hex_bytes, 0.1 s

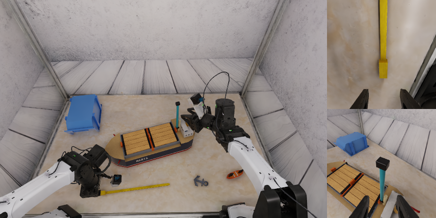R 96 605 506, -68 35 64, 68 -2 73, 43. L -284 800 262, -1 100 0, 12 0 -99, 43. Camera 865, 0 75 66, 100 1 0

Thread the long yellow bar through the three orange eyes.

80080080080080080089A802801842800800800878
